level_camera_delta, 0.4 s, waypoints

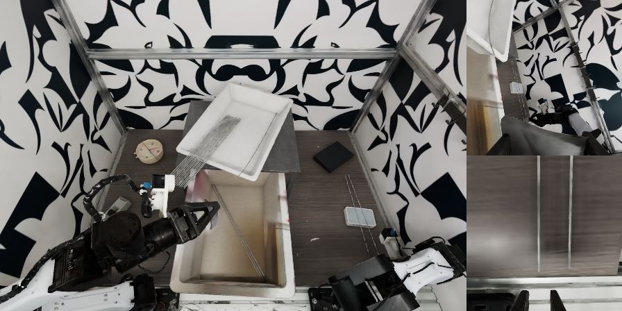R 486 823 182, 0 98 17, 100 0 -1, 20. L -47 495 231, 80 17 57, 38 -89 -26, 61. Camera 903, 1 79 61, 100 -1 0

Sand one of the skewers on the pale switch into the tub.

R501516513500501499501 L500500500500500500496
